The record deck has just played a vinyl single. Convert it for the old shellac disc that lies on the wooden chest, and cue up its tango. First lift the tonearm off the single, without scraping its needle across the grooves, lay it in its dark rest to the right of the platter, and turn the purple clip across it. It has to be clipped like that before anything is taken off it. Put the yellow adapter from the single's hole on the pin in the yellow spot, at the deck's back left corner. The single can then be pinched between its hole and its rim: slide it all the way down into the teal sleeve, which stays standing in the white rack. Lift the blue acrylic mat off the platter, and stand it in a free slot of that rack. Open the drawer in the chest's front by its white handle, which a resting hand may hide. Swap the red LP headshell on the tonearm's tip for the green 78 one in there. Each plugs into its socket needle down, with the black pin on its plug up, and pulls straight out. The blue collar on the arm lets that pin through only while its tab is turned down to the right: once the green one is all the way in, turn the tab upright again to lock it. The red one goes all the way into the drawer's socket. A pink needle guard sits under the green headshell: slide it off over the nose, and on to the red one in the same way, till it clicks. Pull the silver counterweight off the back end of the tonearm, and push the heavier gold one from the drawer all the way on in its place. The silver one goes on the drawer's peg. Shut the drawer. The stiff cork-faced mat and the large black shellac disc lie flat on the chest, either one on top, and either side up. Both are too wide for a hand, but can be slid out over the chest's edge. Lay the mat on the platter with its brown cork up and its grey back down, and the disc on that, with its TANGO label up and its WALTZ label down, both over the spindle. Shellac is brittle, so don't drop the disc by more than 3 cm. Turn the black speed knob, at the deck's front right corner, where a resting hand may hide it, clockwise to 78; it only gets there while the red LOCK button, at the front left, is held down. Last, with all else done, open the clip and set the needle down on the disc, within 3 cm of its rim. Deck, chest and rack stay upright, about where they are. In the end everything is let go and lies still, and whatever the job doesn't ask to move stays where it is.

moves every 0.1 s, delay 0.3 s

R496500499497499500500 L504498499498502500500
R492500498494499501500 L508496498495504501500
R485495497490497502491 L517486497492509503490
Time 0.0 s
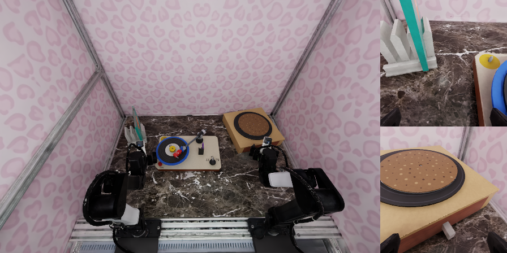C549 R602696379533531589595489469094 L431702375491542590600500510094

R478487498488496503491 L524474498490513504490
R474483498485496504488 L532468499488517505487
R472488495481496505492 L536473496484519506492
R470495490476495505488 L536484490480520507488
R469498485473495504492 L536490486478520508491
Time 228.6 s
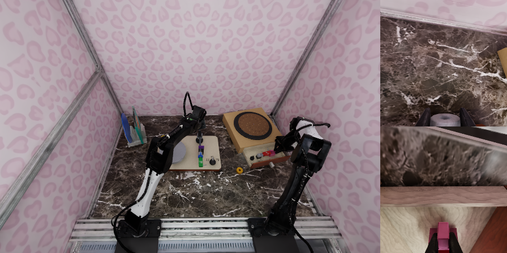C549 R628717381475597494522500402011 L512699424521574564596473499031

R493501494496501501500
R494501495497501501500
R494500495497501502500
R495500496
R496499497
R497500499
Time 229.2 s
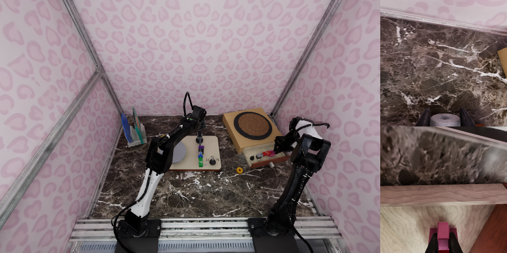C549 R628717380475597493521498402011 L512699424521574564596473499031

R499500499
hold
hold
hold
hold
hold
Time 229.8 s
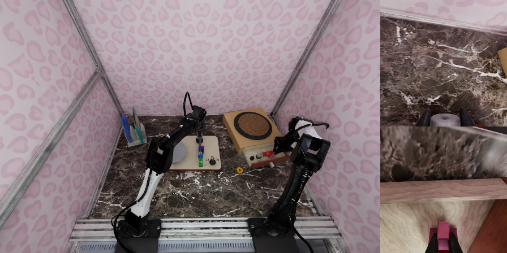C549 R627717379474596491520496402011 L512699424521574564596473499031

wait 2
R499500500
R496501500499500501500
R494501499
R491501499498499501500
R490501499
R488502498498499502500
R488502497497499502500
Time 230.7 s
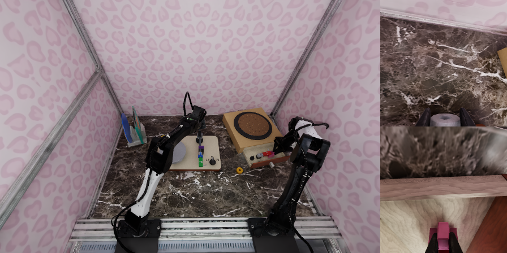C549 R626716379473596491520496402011 L512699424521574564596473499031

R488502497497500502500
R485501497497500504500
R481501497497500505500
R479501496497500506500
R475500495496499508500
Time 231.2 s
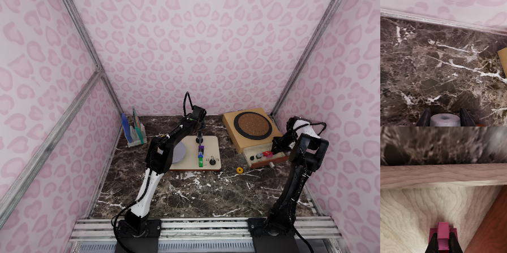C549 R623716379472595489522495403011 L512699424521574564596473499031

R477499496497499507500
R479499495497499507500
R478499496497499507500
R479499495497499507500
R483499496497500506500
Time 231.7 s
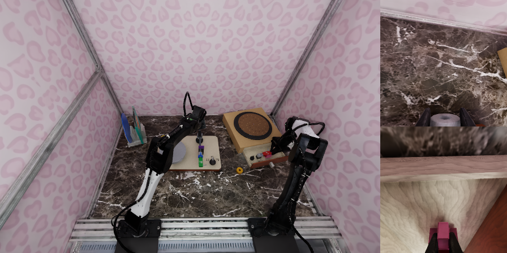C549 R622717378471595488522494403011 L512699424521574564596473499031

R486500496498500504500
R490500497498500503500
R490500497498500503500
R493499498499500502500
R496500498499500501500
R499500499499500500500
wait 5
R499500499499500500519 L500496501500500500505
R499500499499500500519 L499491501
R500500500500500500511 L499485502
L498481503
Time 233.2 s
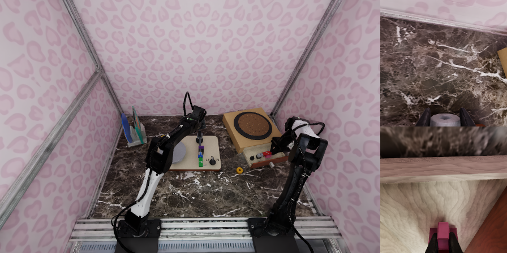C549 R622717378471595488522494403015 L512700424521574564596473499031

R502494501 L488476499
R503487501 L477474495
R503488501 L478480494
R505478503503499500500 L481473482504506499500
R510470505506498498500 L487472469507513498500
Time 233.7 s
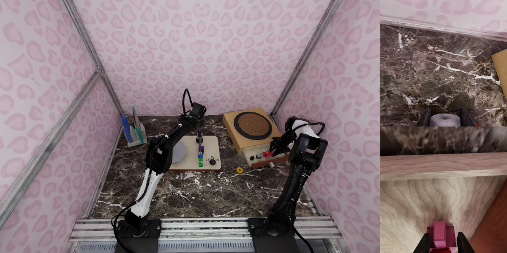C549 R621716378471595487522493403029 L511694424522573565596472500031

R497468502510493501500 L497477459510518498500
R485470498513489503500 L510471465516521495500
R485477497512489502500 L515474481516518495500
R481477498515487502505 L518479481517518495500
R479480499516485503505 L519483477517520495500
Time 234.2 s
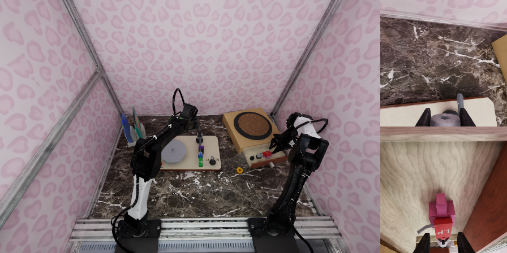C549 R618708378466593487524495403029 L502686412527573563596472492031

R485485500515487502500 L516488476514517497500
R483483504517487502500 L519483474515519496500
R480483504519486503500 L521478472517520495500
R485485504517488502500 L518482475515518495500
R482483505519487503505 L519483472515519495500
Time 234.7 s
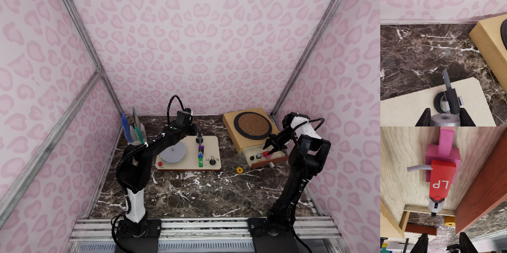C549 R605701372458590488539506408034 L503683402541563565591470471031

R479483505520486503505 L520483470517520495500
R484487504517488502500 L517487473515518496500
R480485504518486503500 L518486469515519496500
R478484504519485504500 L519484468517521495500
R483487504517488503500 L516487471515518496500
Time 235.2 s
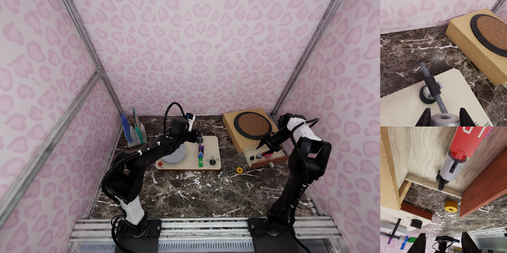C549 R593696368451587490552519417038 L506679390556553563582471451031

R479485504519487504500 L517487468516519495500
R476484504520486505500 L518487465517521495500
R482487504518488504500 L515489469515518495500
R478485505519487505507 L516489467515519495500
R476484504520487506507 L517488464517521495500
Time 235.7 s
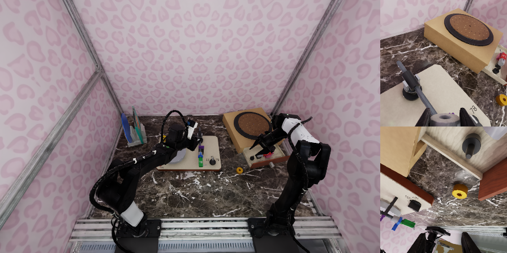C549 R581691365445583490562532429038 L509677379569544557571476433031

R480487505518489505500 L515491468515518496500
R477484504519487506500 L515491464515519495500
R474483505520487507500 L515492462516520495500
R479487505518489506500 L512493467514518495500
R476485504519488507500 L513494465515519496500
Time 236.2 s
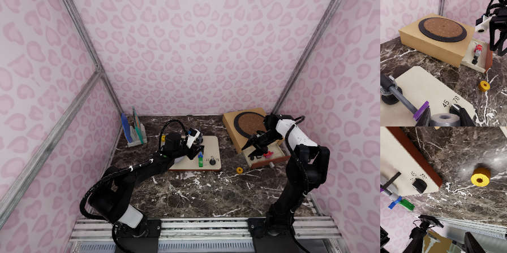C549 R569686361439579488569545444045 L513676367581535548556483419031

R473484504520487508500 L513494464516519495500
R478486506519489507500 L511496468514516496500
R475484505520487508506 L509496474512514496500
R473483505521487509506 L507495480510511497500
R477485506520489508500 L506496484509509497500
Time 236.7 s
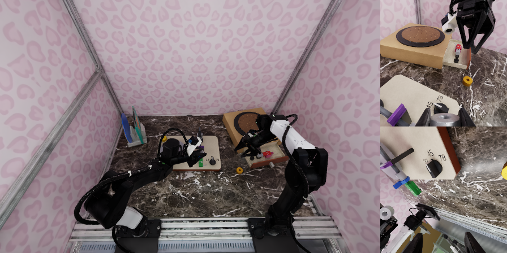C549 R557681358434574485572556460045 L515676355589527536539492408031

R473483505520488509500 L505498487507507498500
R471482505521487510500 L505499490505505498500
R476484507520489509500 L504500492504504499500
R473481507521488510505 L503501492503504499500
R473479509522488511505 L503501493503504499500
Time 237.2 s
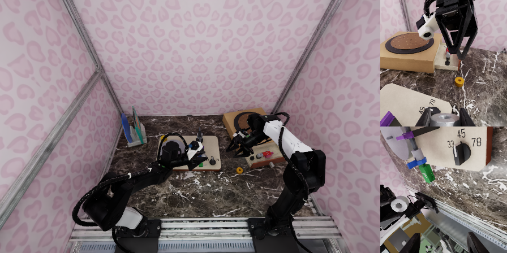C549 R545676354430569481572566478050 L517675351593523530532497405031

R474479510522489510500 L503501494502504499500
R475479512521490510500 L502501496502503499500
R479481513520492510500 L502501498
R481483514519494509500 L501503500
R483486514518495508500 L500504501
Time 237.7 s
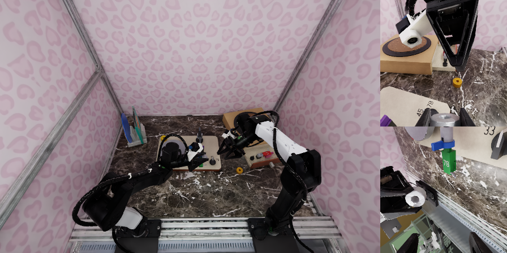C549 R533673349428565474568573495055 L517674349594521528529500404031

R486487515517496508500 L500504501
R490487517516497507500 L500505501
R492490518516498507500 L500504502
R492493518515499506500 L500504501
R491496517514499505500 L500502501
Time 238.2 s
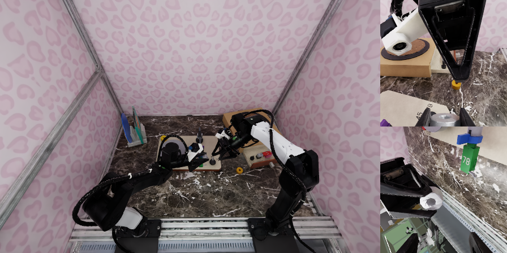C549 R527670347427562471564577504055 L518674348594519527527501404031

R490498516513500505500
R492499515512501505500
R495499516511501504500
R497497516511502504500
R498495516511502504500
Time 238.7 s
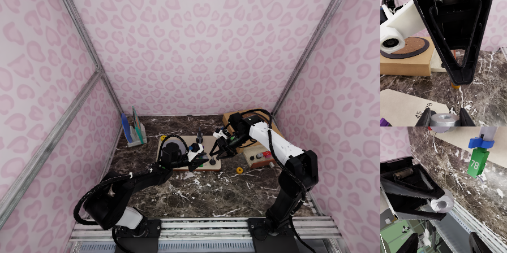C549 R524670347427562472562578509055 L518674349594520527527501404030

R498495516511501504500
R499495515511501504500
R499495515511501504500
R499495514510501504500
R500495512509501503500
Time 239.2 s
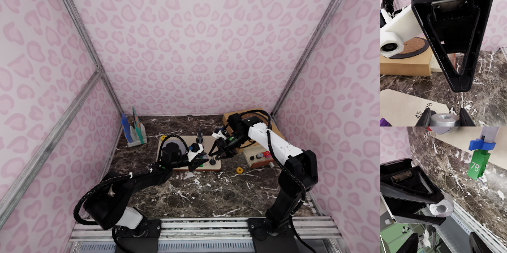C549 R523671347427562472562578509055 L518674349594520527527501404030

R500496509507501502500
R500498506504500501500
R501500504
R501501503
R501501502
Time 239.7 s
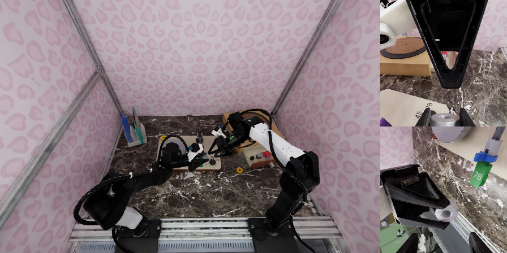C549 R522669349425561477560579515055 L518674349594520527527501404030

hold
hold
hold
R498503501
R496505501500501500500
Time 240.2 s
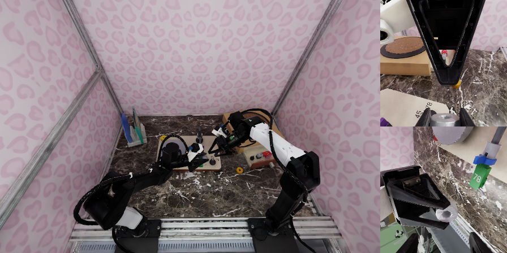C549 R523669350424561478559579516055 L518675349594520527527500404030

R494507501
R493510501
R492512499
R491513497499501499500
R491512496
R492512497
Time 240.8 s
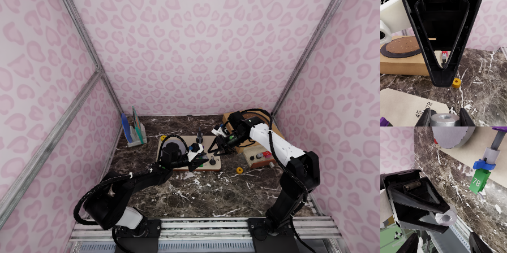C549 R522670351423561480559579517055 L518675349594520527527500404030

R494508498
R496506498
R495507498
R494509496
R493509496
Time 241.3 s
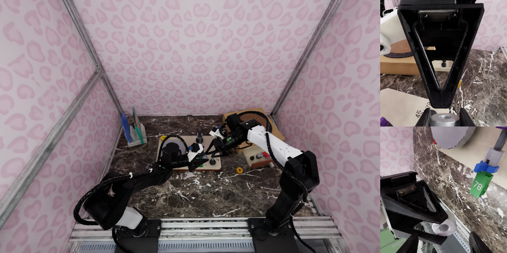C549 R519673351423561480558579517055 L518675349594520527527500404030

R493509496
R492509496
R494510496
R495508496
R497506498
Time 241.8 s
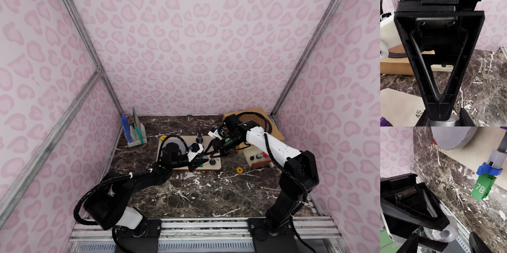C549 R518674350423561480558579517055 L518675349594520527527500404030

R498505498
R498505497
R499505497
R499504497
R500502499500501499495
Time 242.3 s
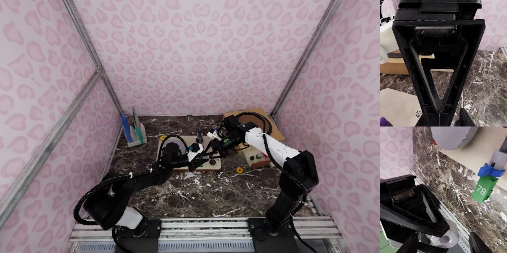C549 R517675350423561480558579517055 L518675349594520527527500404030

R500500499500501500495
R500499500501501500490
R500497500501500501490
R500496500501500501490
R500497499501500501490
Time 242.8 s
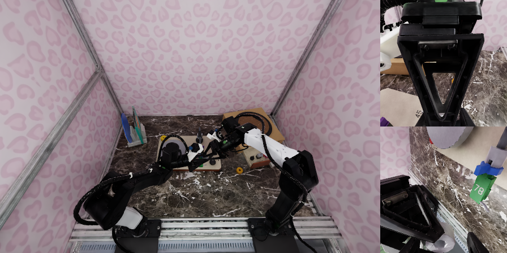C549 R516677349424562480560579515049 L518675349594520527527500404030

R500498499501500501490
R500499500500500500490
R501500500499500500490
R500501500499500500495
R500501500499500500495
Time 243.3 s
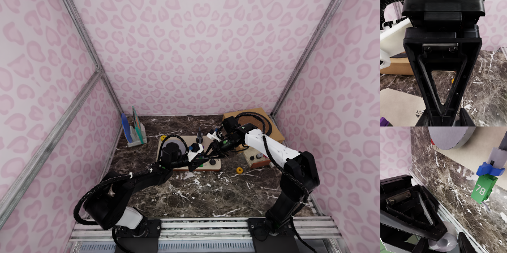C549 R516676349424562481559579516031 L518675349594520527527500404030

R500500500499500500495
R500500500499500500505
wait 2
L500500500500500500521
L500500500500500500521
L499500500500500500513
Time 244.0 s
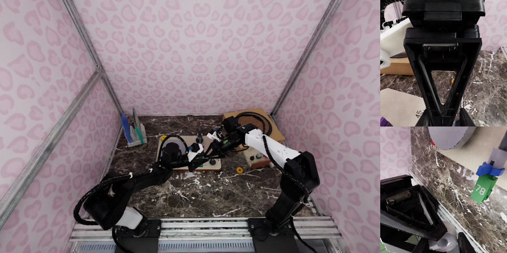C549 R516676349424562481559579516031 L518675349594520527527500404030

L499502499
L499502499
L500502499
L499502499
L499502499
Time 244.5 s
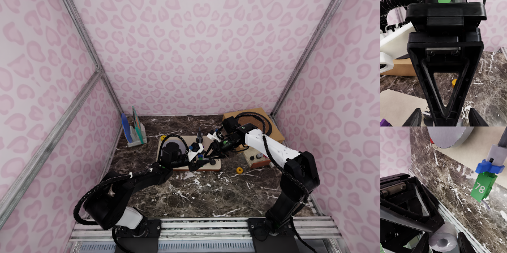C549 R516676349424562480560579515031 L518674349594520527527501404050

L499502499
L500502498
L500502498
L500502499
L499502499
L499502499
L499502499
L499502499
L500502499
L500502499
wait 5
R504502501502499499500 L496499498
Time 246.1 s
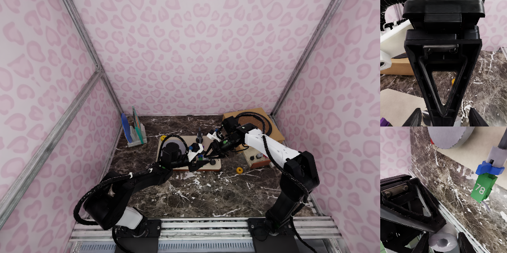C549 R516676349424562480560579516031 L518675349594520527527500404050

R507504503505498498500 L491499496
R515508507511495495500 L483496492
R523513511516493493500 L476491490500502499500
R530517514520491490500 L469492488501503498505
R534520514521490488500 L466497486502503496505
R536521512522488487500 L473506487501503497506
R537521511522486486500 L482506489501503496500
R538521510521485485500 L493498494503504496500
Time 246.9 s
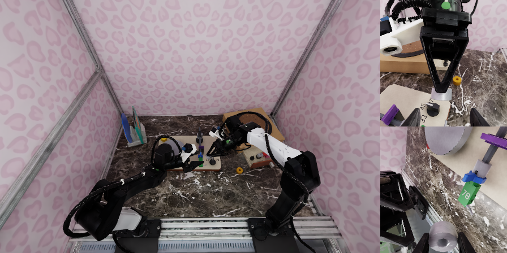C549 R521678353426566486560574531031 L509673347594518529529500404053

R539521509520484484500 L498493496504503497500
R540521508519484483500 L500492498503503497500
R541521508518483483500 L500495498502502498500
R541521507517482482500 L500496498
R542521506515481481500
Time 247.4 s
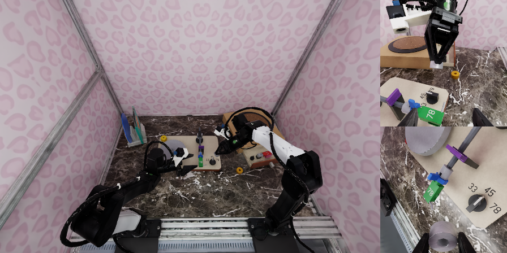C549 R533683360436576495561555557031 L503676344595516528528500404058

R542521505514480481500
R543520505513480481500
R544518504512479481500
R544517503511479480500
R545517502509478480500
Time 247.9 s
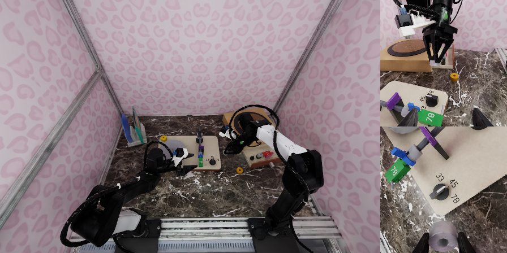C549 R546688365448586502554531579031 L503674344595514527527501404058

R545517501507478480500
R546517500506477479500
R546516498505476479500
R545515497503476479500
R546514497502476480500
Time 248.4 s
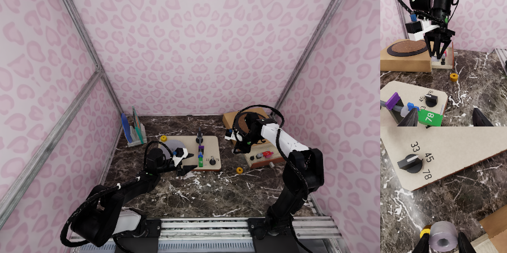C549 R560693369463593506537509593031 L503674344595514527527501404058

R546513495500476480500
R547513493498475479500
R546512492497475479500
R544512491496476480500
R535509489495481484500
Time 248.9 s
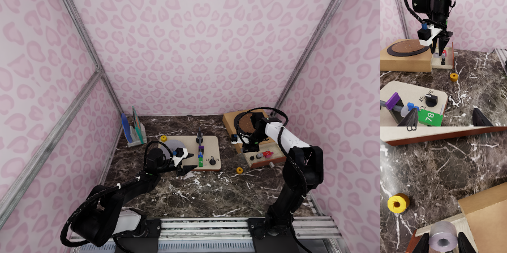C549 R574697373478597508511495599031 L503674344595514527527501404058

R530511489494485486500
R525513489494487488500
R523515488494489489500
R521514489494491490500
R517515488494494491500
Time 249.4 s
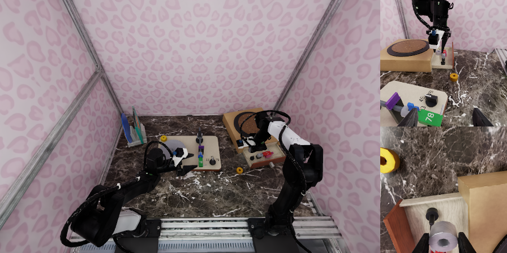C549 R585700374491599506488493599031 L503674344595514527527501404058

R513516486494496492500
R511517484493498493500
R510518483493499494500
R510518484493499494500
R510515484493499494500
